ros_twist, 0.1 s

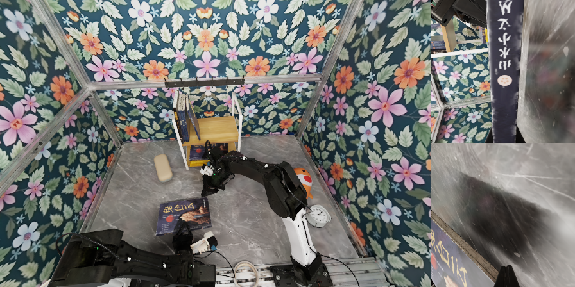R 312 44 80, -23 61 -76, 19 -74 -65, 0. L 164 113 108, 97 3 -26, -26 -1 -97, 12. Camera -99 0 821, 70 -3 -71, -6 -100 -2

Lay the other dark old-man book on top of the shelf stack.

right_twist: {linear: {x: 0.000, y: 0.000, z: 0.000}, angular: {x: 0.00, y: 0.00, z: 0.00}}
right_gripper: {position: 0.000}
left_twist: {linear: {x: 0.000, y: 0.000, z: 0.000}, angular: {x: 0.00, y: 0.00, z: 0.00}}
left_gripper: {position: 0.000}
